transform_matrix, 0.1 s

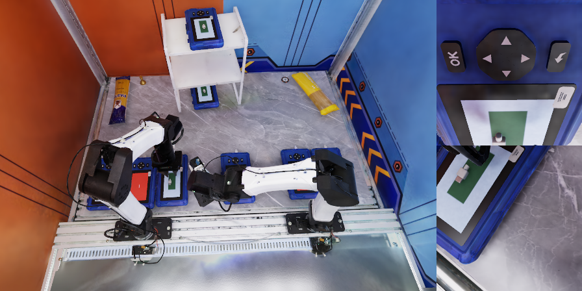R 111 95 93, 31 40 -86, 56 -81 -18, 0. L 195 210 59, -22 -2 -98, 3 -100 2, 25. Camera -179 48 912, 50 -2 -87, -4 -100 0
right matrix: 0.768 0.558 0.314 0.111 0.425 -0.811 0.402 0.095 0.479 -0.175 -0.860 0.093; gripper: 0.000
left matrix: 0.975 0.034 -0.218 0.195 0.029 -0.999 -0.024 0.210 -0.219 0.017 -0.976 0.059; gripper: 0.025

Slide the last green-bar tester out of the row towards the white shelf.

right matrix: 0.780 0.536 0.322 0.100 0.402 -0.824 0.399 0.119 0.479 -0.182 -0.859 0.087
left matrix: 0.976 0.030 -0.217 0.204 0.005 -0.993 -0.115 0.225 -0.219 0.111 -0.969 0.076; gripper: 0.026
